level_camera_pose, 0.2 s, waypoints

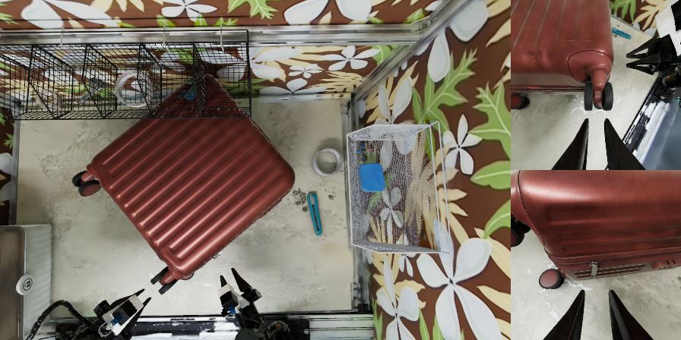R -76 788 -236, -48 44 76, 85 0 53, 31. L -277 701 -261, 53 73 43, 64 -2 -76, 19. Camera 933, 0 100 7, 100 0 0
R481697191452544576585500553031 L431675185553573543564498424019

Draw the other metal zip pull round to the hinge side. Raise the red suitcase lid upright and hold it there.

R481697191452544576585500553030 L430673184554571545565498424020
